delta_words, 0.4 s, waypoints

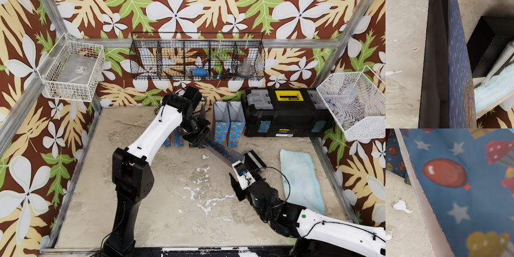R 168 721 369, -31 34 89, 87 -28 41, 52. L 60 678 474, 56 83 -6, 61 -36 71, 22. Camera 878, 0 78 62, 100 0 0

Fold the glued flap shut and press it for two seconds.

R right 1 down 4 near 1 ccw 1 open 1 L right 3 down 2 near 3 tipnear 1 cw 1 close 3
